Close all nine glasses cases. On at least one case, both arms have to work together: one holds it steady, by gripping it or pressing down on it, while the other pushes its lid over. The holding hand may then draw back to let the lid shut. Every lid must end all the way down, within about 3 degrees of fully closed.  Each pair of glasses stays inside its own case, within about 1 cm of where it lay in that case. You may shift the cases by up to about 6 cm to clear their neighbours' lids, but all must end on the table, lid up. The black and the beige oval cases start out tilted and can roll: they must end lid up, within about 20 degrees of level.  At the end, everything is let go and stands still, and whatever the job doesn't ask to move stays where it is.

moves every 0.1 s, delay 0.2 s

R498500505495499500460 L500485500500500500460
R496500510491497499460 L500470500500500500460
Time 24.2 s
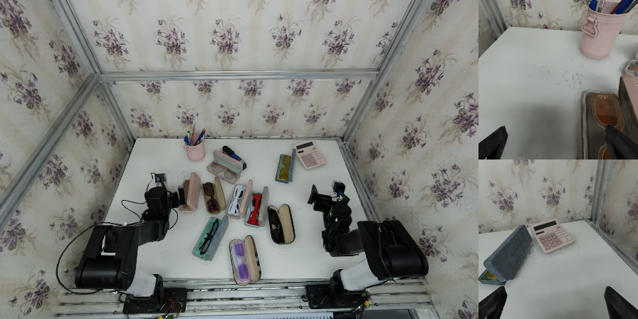C550 R589693380513515598599508486096 L428701381485545588599500517095

R496498511492497499460 L500468501501500500460
R493498516490496499460 L504472504499500499460
R490505517485495499460 L508490502494499499460
R489504521483494499472 L513501500489499499473
R488501522483494499488 L516499500490498498489
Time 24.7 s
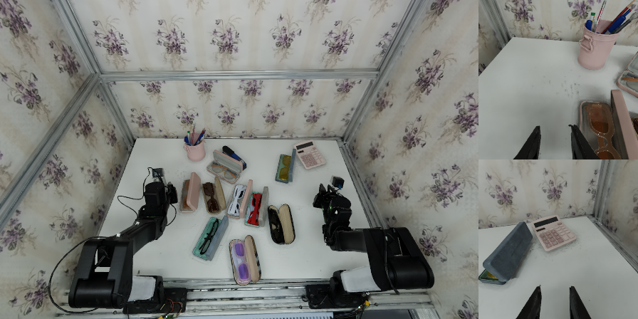C550 R588692383512524596599506486020 L428693382485544588599500517019

R487505520482493498500 L515497500490496498500
R486507518481493498500 L514497500491495498500
R484510518480492498500 L513498500490495498500
R483512518479492498500 L513500500490494499500
R484512518479492499500 L512503500489494499500
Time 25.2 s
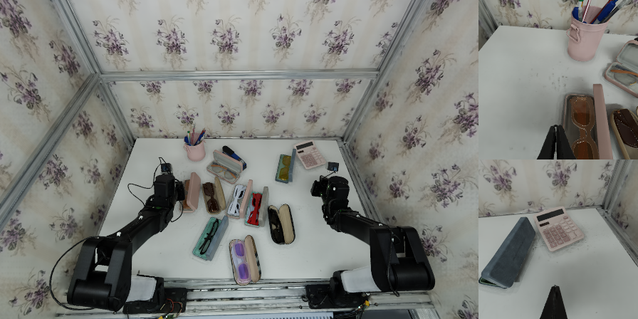C550 R585690394507542591600503491000 L437692383488555583599499515000

R484510517479492499500 L513504499489494499500
R484510517480492499500 L512504498489494499500
R484510516480492499500 L512503498489494499500
R483510515480492498500 L512502499489495499500
R483510515480492498500 L512503499489495499500
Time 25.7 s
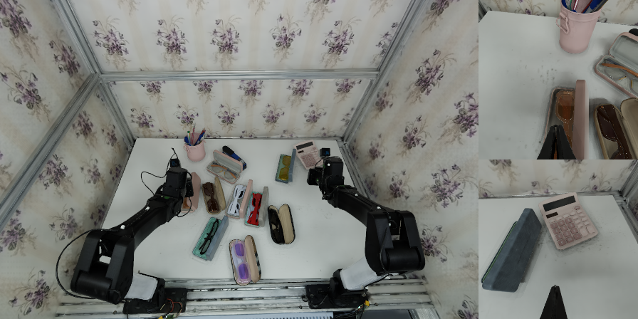C550 R581692402503559581600500496000 L444692384488564576599499517000

R483509514480492499500 L512504498489495500500
R484509514480492499500 L513505498489495500500
R485510513479492499500 L513505497489495500500
R484511511480492499500 L512505498490494500500
R486511503484493499500 L506504497492495501500
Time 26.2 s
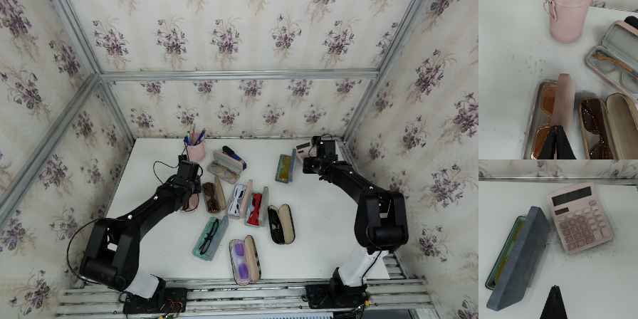C550 R577692413499575566600498503000 L452693385488573567598498519000

R487511500485493500500 L504504497493495501500
R488510500485494500500 L502503497493495501500
R488507506487494500500 L503502499494496501500
R489506503490495500500 L502501499495497501500
R489508499490495500500 L501502498496497501500
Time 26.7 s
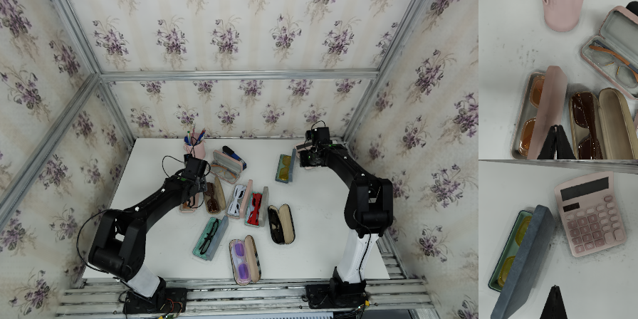C550 R575694417497584554600498508000 L456695385488578561598499521000

R489508499490495500500 L501502499495497501500
R489507503490495500500 L502501500495497501500
R489506503490495500500 L502501500495497501500
R489506501490495500500 L502501499496498500500
R490506497492496500500 L500501498496498501500
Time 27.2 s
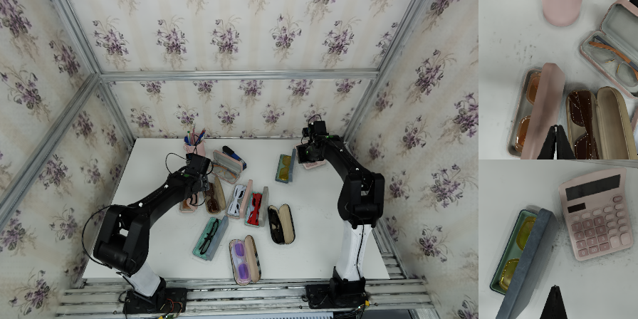C550 R573695420496589546599499511000 L457695385487581557597499523000

R491506494494496500500 L500501498497498501500
R492505493495496501500
R493504496497497501500
R493503498498497501500
R493503499498497501500
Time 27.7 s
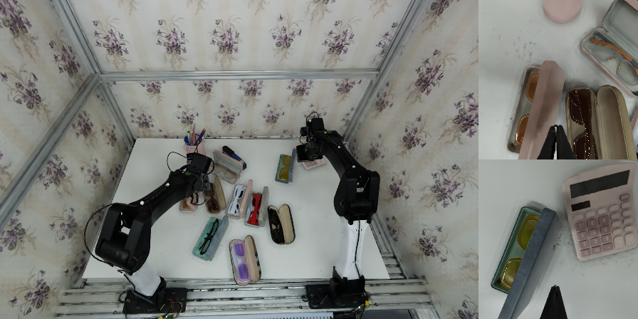C550 R572696420496591541599499512000 L458696384487582555597500524000

R494502499498498501500
R495502499
R497501499
L498499501
L499499501
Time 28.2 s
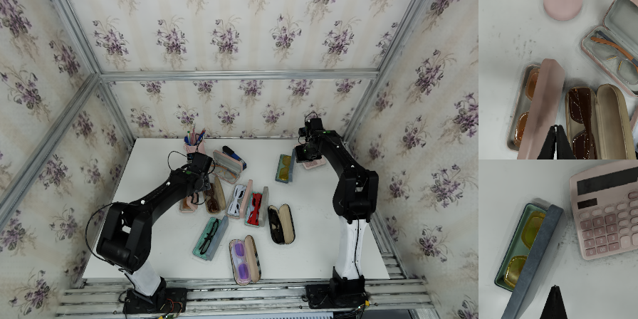C550 R571697420494592539599500514000 L458696384486583554597500524000

hold
hold
hold
hold
R500509503 L501510500
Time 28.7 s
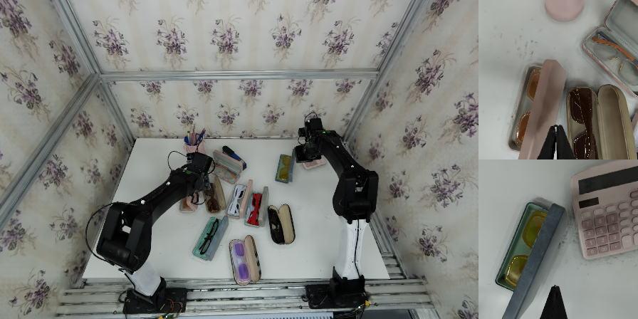C550 R571697419494592539599500515000 L458696384485583554597501525000

R499518504 L501520500
R498525504 L501527500
R498530502 L499532498
R490523503 L491522499
R483513507 L484511500
R475505510 L478504501
R471501512 L473502500
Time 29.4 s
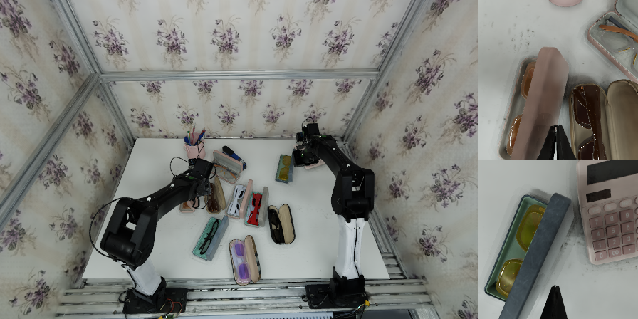C550 R568706420494593537599500516000 L457705384485584553597502525000

R470500513503502499500 L473501499502503498500
R470503511502503499500 L474500498502504498500
R481496507500503499500 L483489499503504497500
R491487503499504499500 L491479500503504497500
R490481494501500499500 L499474494501509491500
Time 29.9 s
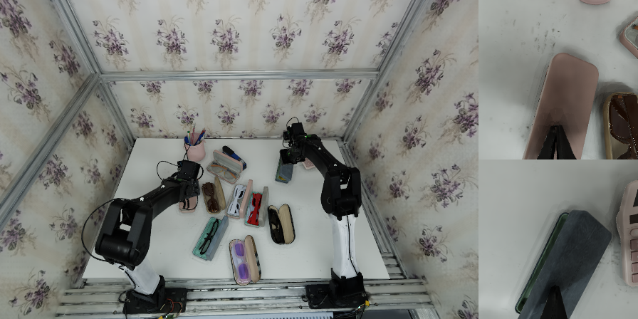C550 R553706424491592539598501519000 L444707384482584551596503528000

R483480485502495499500 L502474487498514485500
R472484476502491499500 L503477481496516482500
R464477474504489500500 L507480477495518481500
R467471479507490501500 L511486476495517482500
R467471483508490502500 L513489474495518482500
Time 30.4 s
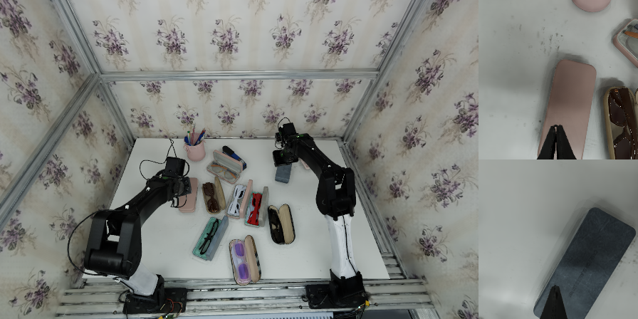C550 R546706420490593536597501525000 L441701381495586551597493521000

R467475483508490503500 L513490473495518482500
R469479484507491503500 L512491473496517483500
R467482481507490503500 L512492471496517482500
R465481481508490504500 L512493469495517481500
R467480483508490504500 L512494469496516482500
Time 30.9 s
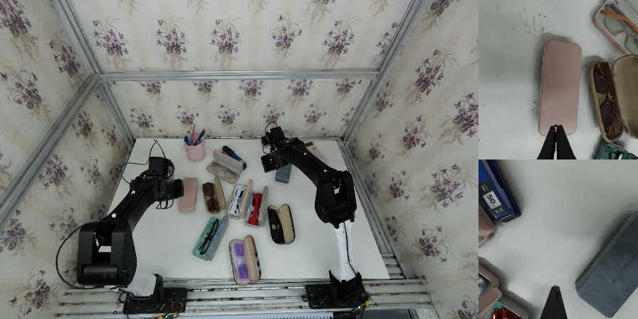C550 R532702411484591537592501538000 L442697374518588545597476508000

R465479483508490504500 L513495468495517481500
R464480483508490504500 L515494467496518481500
R467482483507491504500 L514494468496517481500
R465483482507490504500 L514494468496517480500
R465483482507490504500 L514494468496517479500
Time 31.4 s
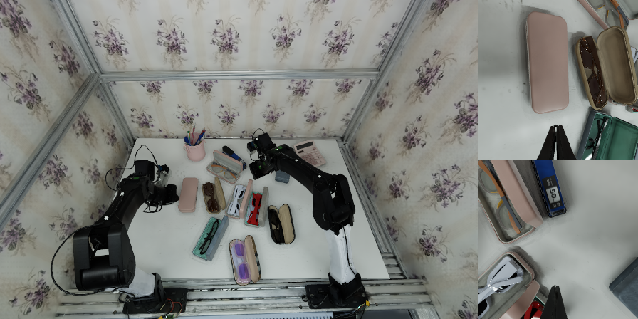C550 R518701402477590537586501551000 L442697366538585535592460497000

R467482483507490504500 L514495470496516480500
R466482481507490505500 L514494471496516479500
R468482482507490505500 L514492473497515480500
R471483484507491505500 L513490475498513480500
R478482489506494504500 L512490479499511483500
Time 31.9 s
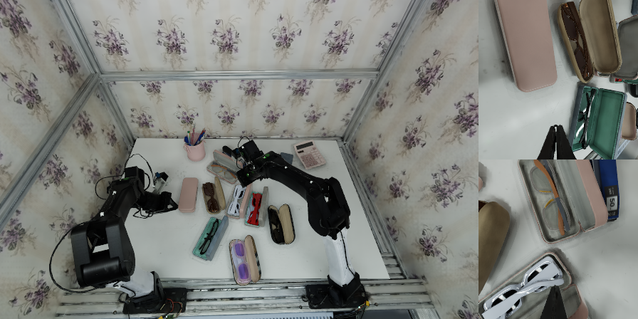C550 R504701393470588536578501563000 L443698357557579522582445487000

R482482492506495504500 L512489482499509484500
R486483494506495504500 L511489485500508485500
R486483495506496504500 L510489486499507485500
R488484496505496504500 L510489488499505486500
R489485496505496504500 L510489489499504487500
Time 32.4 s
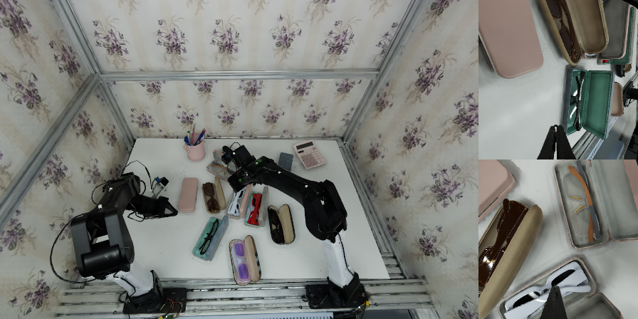C550 R494700388465587535571500570000 L444698350569572511572434480000

R491486496504497504500 L509489490500503487500
R491486497504497504500 L508489491500503488500
R491487496504497504500 L508489491499502488500
R492487497504497503500 L508489492499502488500
R494487498504498503500 L508489494499500489500
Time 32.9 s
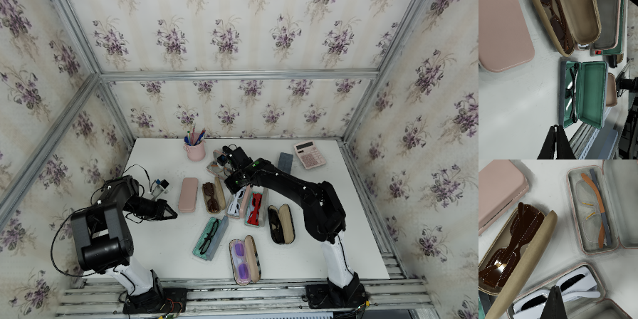C550 R491700386463586535569500573000 L444698348573568506568430477000

R497488499503499503500 L508489495500499490500
R498488501503499503500 L508489496500499491500
R499488501503500503500 L508489497500498492500
R499488502503500503500 L508489497499498492500
R499488502503500503500 L507491497500498493500
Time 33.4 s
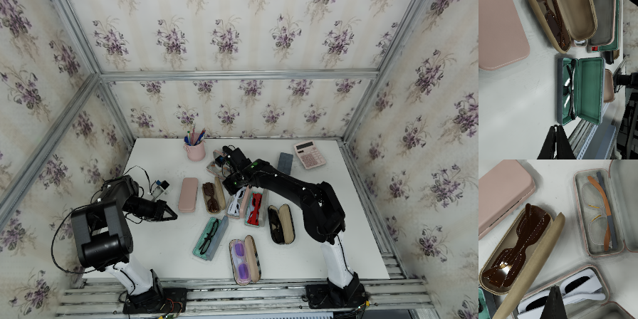C550 R490700385462586534567500574000 L444698347575566504565428475000

R499488501503500503500 L505493498500499494500
R500490500503500502500 L503496498500499496500
R500491500 L502498498
R500495501
hold
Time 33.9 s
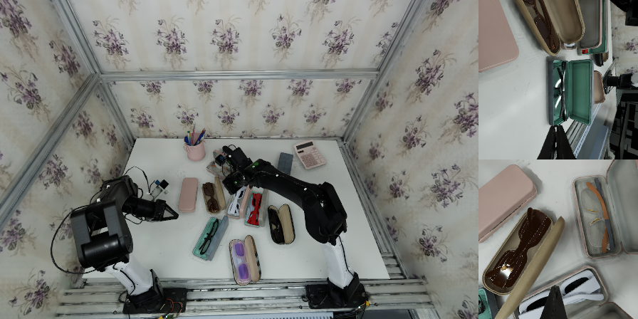C550 R489697385460584536567500574000 L446695347579561505560424476000

R501502500 L500502499
R501502500
R501503500
R501502500
R501502500
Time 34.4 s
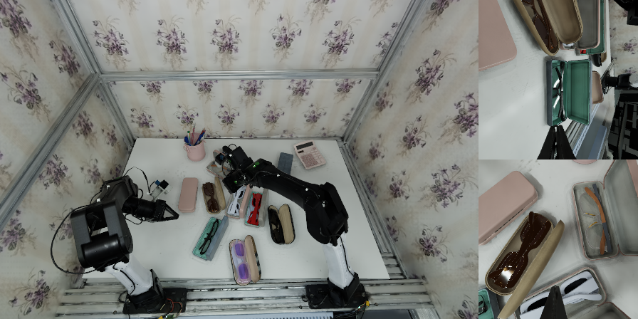C550 R489696385459583537567500574000 L446695346580560505560423477000

R501502500
R501502500
R501502500
R501502500
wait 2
R499513498 L504501498
R497524497 L508501497
R496530497 L513500495
R494527500 L516497496
R486518502 L517497497
R479513501 L517497498
R473510498 L518499499
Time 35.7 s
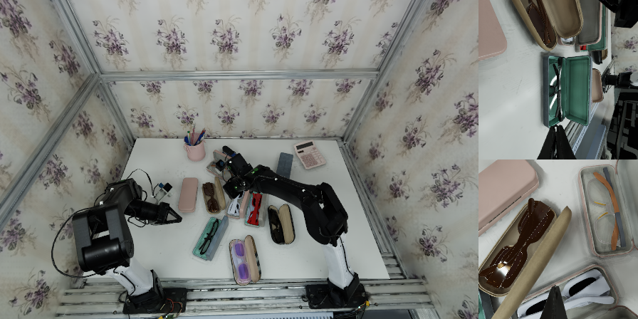C550 R489703383459584536566500575000 L450696344579561503560423478000

R469506497 L518500500502498499500
R468502498 L517502501502498499500
R470506496498503500500 L516504501503498499500
R473512494497503499500 L515507502503497499500
R475516494497503498500 L513509503503498499500
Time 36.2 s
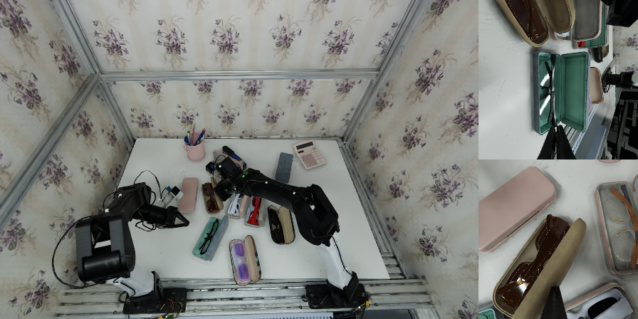C550 R478703381457582538565499576000 L457698340579562502561424478000

R483507495497503498500 L511510505503498499500
R489497498497503498500 L509512507504498498500
R500484491499500500500 L507512507504498498500
R508478483500497501500 L505512507504498498500
R511485481500496501500 L504507508504499498500
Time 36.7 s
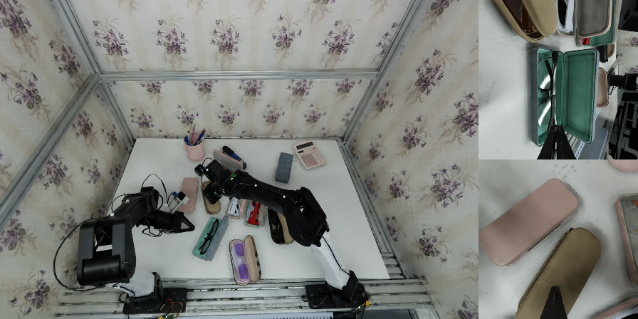C550 R470702378456582537564500577000 L461703339578562503561424479000

R510479474501495503500 L504506507503499498500
R509476470503493505500 L504505507
R510479465503492506500 L503506505
R509481462503491507500 L503504505
R507482463504491509500 L503502504
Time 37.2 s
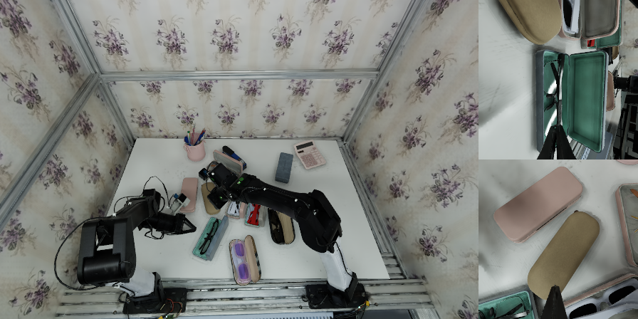C550 R477699369456583535561499579000 L462707339578562505561424478000

R507485464504491509500 L503500504
R506489463504491509500 L503499503
R505490465504491508500 L503499503
R504491468504492508500 L503499503
R501491477503494507500 L502500502
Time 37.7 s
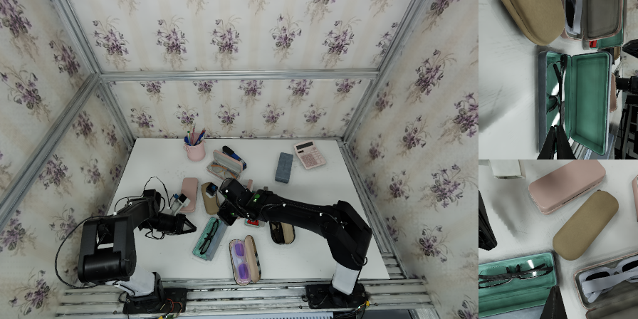C550 R484697352449580532552499585000 L462708340578562506561424477000

R499492482503495507500 L501500502
R498494485502495507500
R500496485502495506500
R499496487501496505500
R497494490501496505500
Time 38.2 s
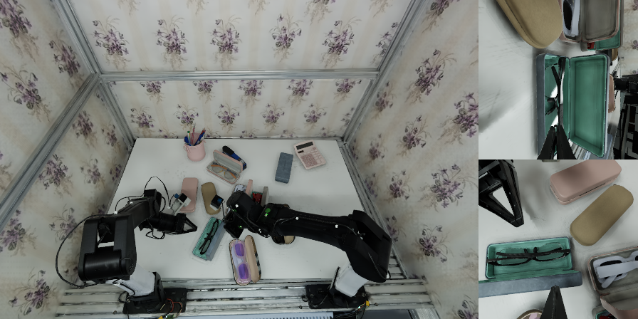C550 R488697343444577531547499588000 L462708340579561506560423477000

R496494491501496505500
R497495491501497505500
R498496491501497504500
R498495491501497504500
R497494494501497504500
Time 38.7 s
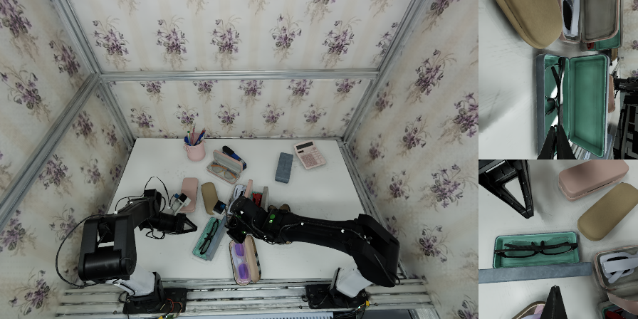C550 R489697339441575529544499590000 L462708340579560506560423477000

R496494496501498504500
R495494498500498503500
R495495499500498503500
R495495499500499503500
R495495499500499503500
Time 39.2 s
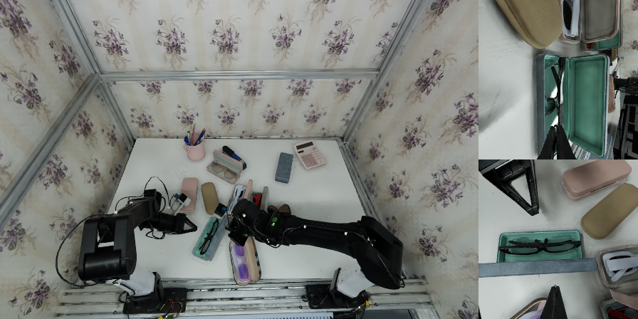C550 R490697337440574529542499591000 L462708340579560506560423477000

R496496499
R497497499
R498498499
hold
hold
